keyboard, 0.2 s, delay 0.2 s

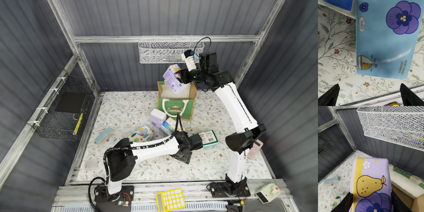R 101 475 607, -64 42 64, 76 21 62, 47. L 91 782 290, 0 98 21, 92 8 -38, 90. Camera 881, -1 77 63, 100 1 0

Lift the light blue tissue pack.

R> w1 x45 L> a2 w2
